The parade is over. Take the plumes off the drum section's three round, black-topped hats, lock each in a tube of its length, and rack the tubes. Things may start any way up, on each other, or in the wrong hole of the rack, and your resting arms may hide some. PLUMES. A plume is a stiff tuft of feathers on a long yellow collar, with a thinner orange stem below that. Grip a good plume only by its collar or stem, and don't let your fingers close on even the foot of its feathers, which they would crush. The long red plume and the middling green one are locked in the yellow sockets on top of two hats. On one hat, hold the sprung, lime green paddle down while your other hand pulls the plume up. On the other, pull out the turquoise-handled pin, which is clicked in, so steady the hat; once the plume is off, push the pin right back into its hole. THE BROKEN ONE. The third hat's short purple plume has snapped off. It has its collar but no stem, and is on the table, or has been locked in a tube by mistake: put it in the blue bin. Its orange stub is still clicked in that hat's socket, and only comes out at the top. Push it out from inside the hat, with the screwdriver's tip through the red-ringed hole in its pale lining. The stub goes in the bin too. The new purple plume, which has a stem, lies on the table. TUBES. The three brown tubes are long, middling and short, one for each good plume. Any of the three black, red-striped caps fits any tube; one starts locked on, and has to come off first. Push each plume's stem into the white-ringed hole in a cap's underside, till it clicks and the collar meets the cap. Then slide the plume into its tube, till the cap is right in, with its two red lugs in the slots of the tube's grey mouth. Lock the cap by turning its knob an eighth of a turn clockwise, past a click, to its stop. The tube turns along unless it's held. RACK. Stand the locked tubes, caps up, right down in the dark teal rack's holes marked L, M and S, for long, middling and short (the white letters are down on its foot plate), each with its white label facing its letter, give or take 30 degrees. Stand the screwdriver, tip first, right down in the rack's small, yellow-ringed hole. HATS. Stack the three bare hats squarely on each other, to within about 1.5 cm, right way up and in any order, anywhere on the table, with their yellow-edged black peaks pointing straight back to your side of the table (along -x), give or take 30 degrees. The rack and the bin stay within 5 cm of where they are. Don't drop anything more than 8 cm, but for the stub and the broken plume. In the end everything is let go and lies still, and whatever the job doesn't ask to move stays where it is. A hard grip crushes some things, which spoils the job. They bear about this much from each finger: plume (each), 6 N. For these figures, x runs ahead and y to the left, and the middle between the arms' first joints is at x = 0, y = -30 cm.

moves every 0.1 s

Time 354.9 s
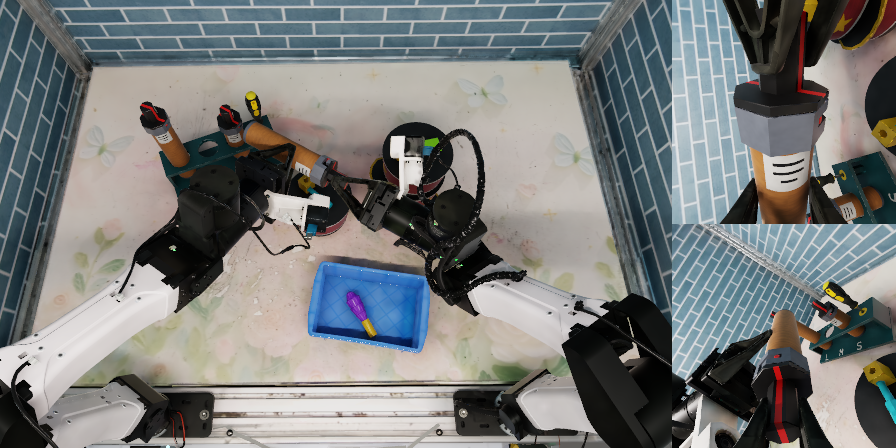C568 R497657333415501552528586543021 L481657343548531582486595472037

L500499500501500500486
L500499500500501500493
L500499500500501500493
L500499500500501500493
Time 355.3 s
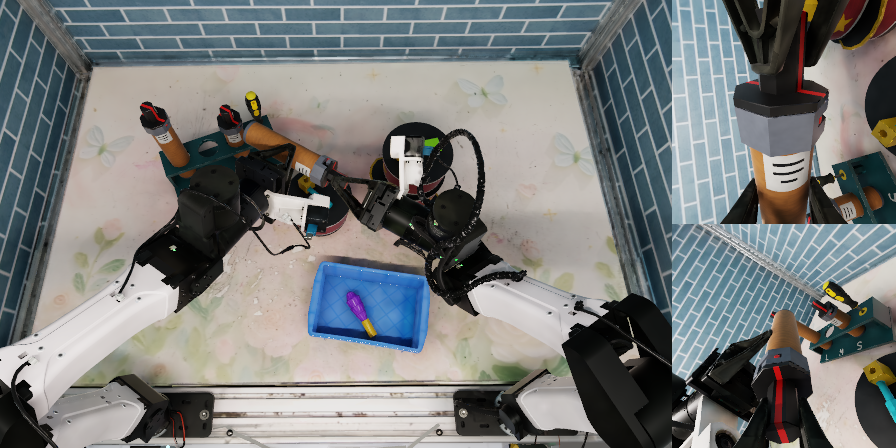C568 R497657333415501552528586543021 L481657343548531582486595472036

hold
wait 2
R500499500501500500514
R500500500501500500514
R500500500501500499511
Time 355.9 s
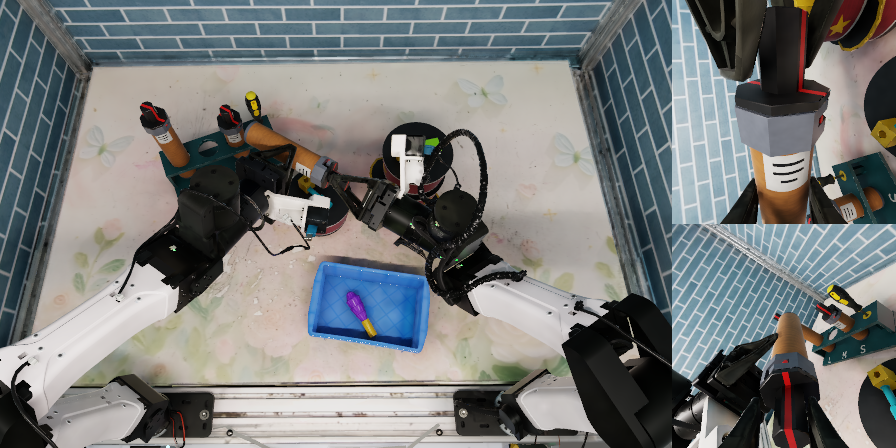C568 R497655333415499552527585545033 L482657343549531582486595472036

R500504500
R500506500
R500506500
R501506500
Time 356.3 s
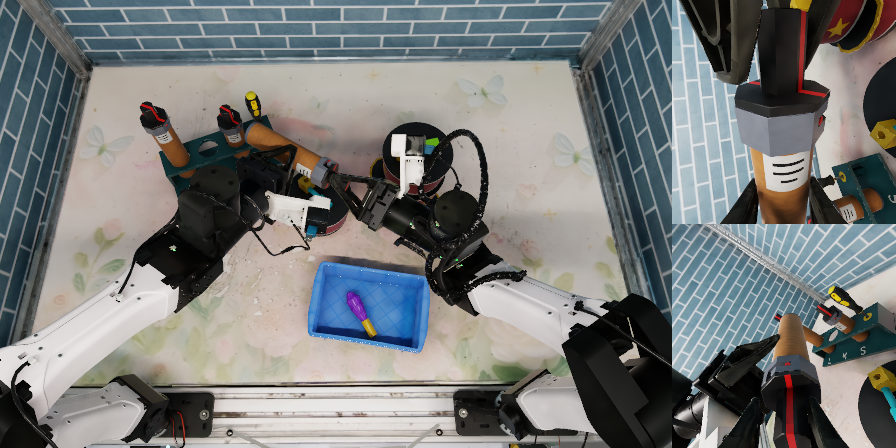C568 R497655333415499552527585546034 L482657342549531581486595472036

R502506499
R505505497
R508504494
R511503493 L500498501
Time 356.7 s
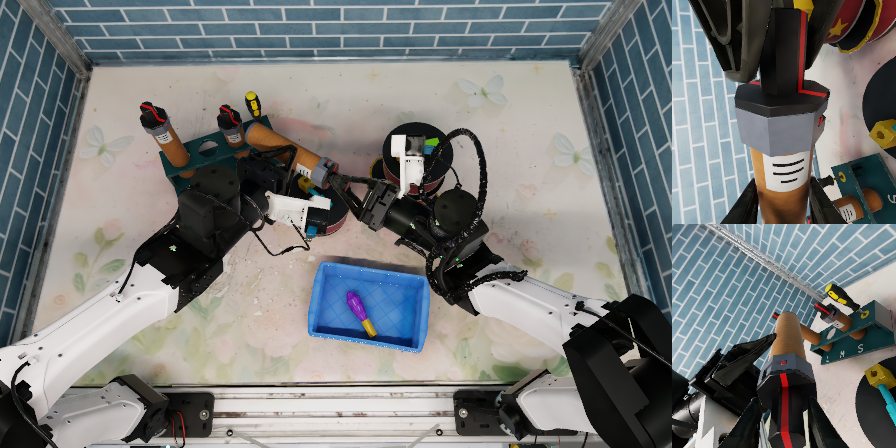C568 R498656333415500552528585545034 L482657342549531581485595472036

R513503490
R514505488
R514507488
R517508487
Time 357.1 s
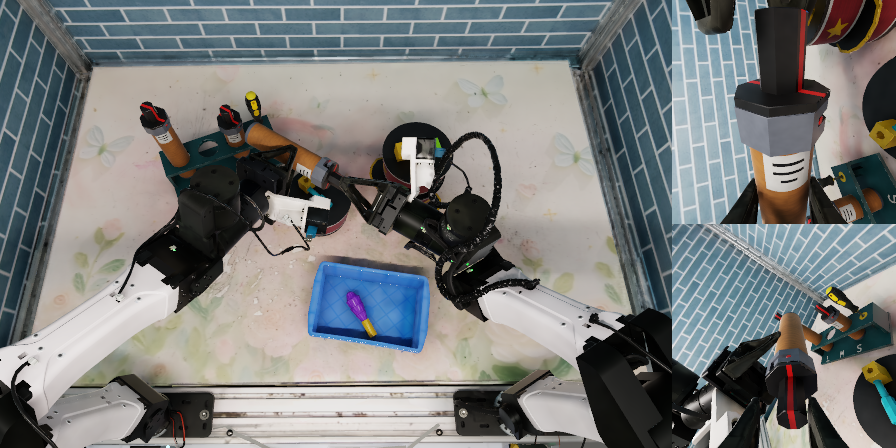C568 R501655331415499553527584546034 L482657342549531581485595472036

R519508486
R522509483497499499500
R524508481497499499500
R517509484497499499500 L493501503499495494490
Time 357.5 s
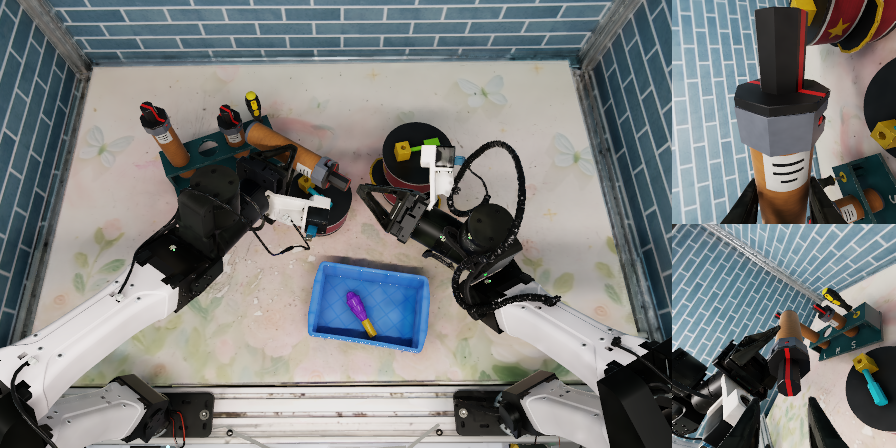C568 R508654327415499553528584546034 L482657343549531581486595472036

R509510489497499499500 L486503506498491488490
R502512493496499498500 L480505509497487482490
R502513494496499498500 L475510510496484480490
R502513495496499498500 L474512510495483478490
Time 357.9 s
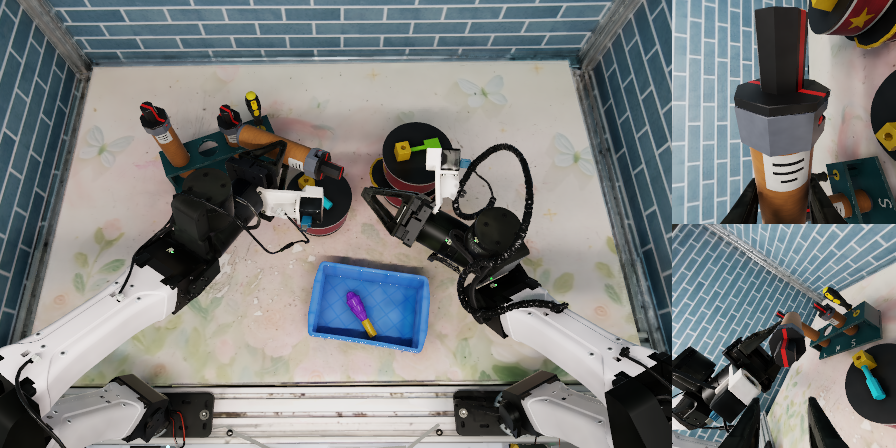C568 R509654326415499553528584546034 L478657345545526585503595469036

R502511495496499499500 L474510510495483477490
R502509496497500499500 L474511511495482477490
R502504497 L473513511495482477490
R502501499 L474515511495482477490
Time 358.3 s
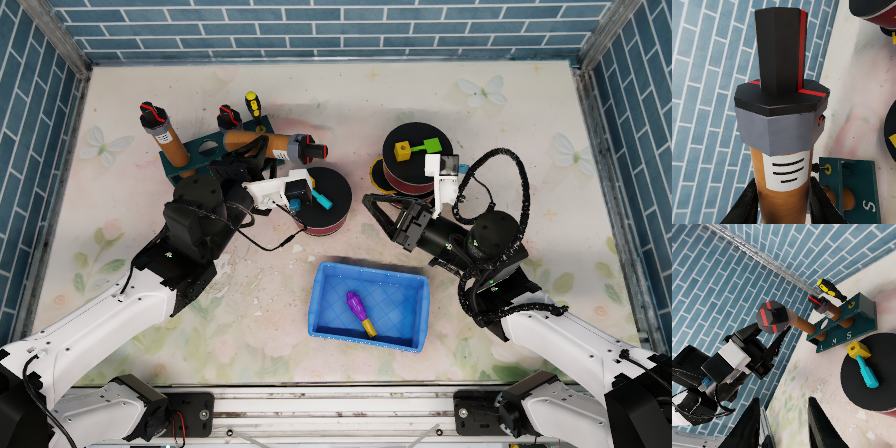C568 R509657325415501552528585544034 L472657347537520591528590468037

L473518511494482478490
L473518510494482478490
L472517510494482477490
L471517509494482477490
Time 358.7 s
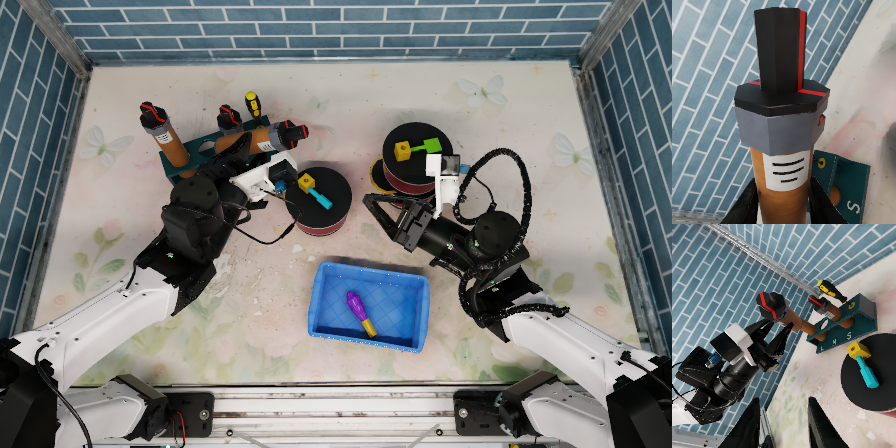C568 R510657325415501552528585544034 L466658350528517595552580470037

L471518509494482477490
L471519507494482478490
L471520507494483478490
L470520505494483478490
